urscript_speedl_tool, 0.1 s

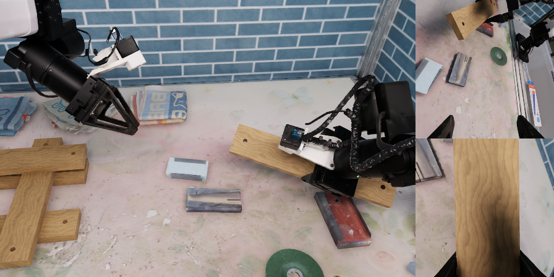R 204 453 449, -31 72 62, 33 -53 78, 58. L -116 363 441, 80 56 -22, 13 -53 -84, 67. Camera 561, 2 66 75, 100 -3 0

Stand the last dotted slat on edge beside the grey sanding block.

speedl(in_tool([0.103, -0.071, -0.036, 0.02, 0.21, -0.48]), a=5) # right
rq_move(207) # right
speedl(in_tool([0.040, 0.030, 0.060, -0.19, 0.15, -0.14]), a=5) # left
rq_move(74) # left
